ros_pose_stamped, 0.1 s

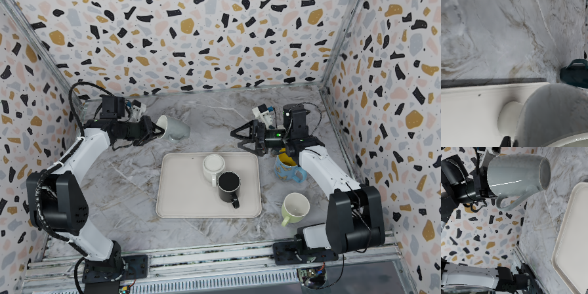R 302 -116 246, 23 95 -23, 17 -27 -95, 94. L 401 141 185, 36 -68 -64, 1 -68 73, 7. Camera -171 -40 943, 54 -2 -84, -8 -100 -2
right_pose: {position: {x: 0.3019, y: -0.1160, z: 0.2463}, orientation: {x: -0.784, y: 0.003, z: -0.142, w: 0.605}}
right_gripper: {position: 0.0942}
left_pose: {position: {x: 0.4009, y: 0.1411, z: 0.1853}, orientation: {x: 0.902, y: 0.075, z: 0.167, w: 0.390}}
left_gripper: {position: 0.0073}

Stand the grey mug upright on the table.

right_pose: {position: {x: 0.2702, y: -0.1144, z: 0.2105}, orientation: {x: -0.853, y: -0.091, z: -0.151, w: 0.491}}
right_gripper: {position: 0.0946}
left_pose: {position: {x: 0.4125, y: 0.2090, z: 0.1526}, orientation: {x: 0.972, y: 0.013, z: 0.122, w: 0.200}}
left_gripper: {position: 0.0000}
